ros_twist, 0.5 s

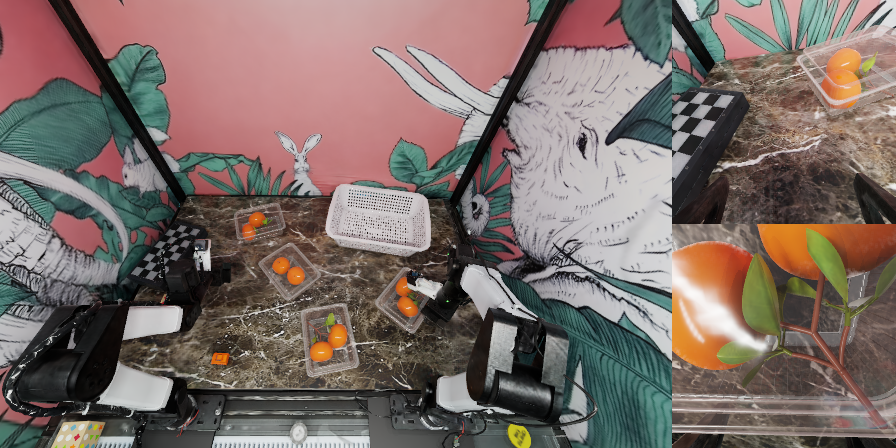R 234 -359 54, 1 4 -100, 74 -67 -2, 80. L 385 321 84, 90 10 -41, 4 -99 -14, 94. Camera -52 -59 798, 64 -1 -77, 0 -100 1

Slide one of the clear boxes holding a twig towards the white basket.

right_twist: {linear: {x: 0.000, y: 0.000, z: 0.001}, angular: {x: 0.00, y: 0.00, z: 0.00}}
right_gripper: {position: 0.080}
left_twist: {linear: {x: 0.000, y: 0.000, z: 0.000}, angular: {x: 0.00, y: 0.00, z: 0.00}}
left_gripper: {position: 0.094}
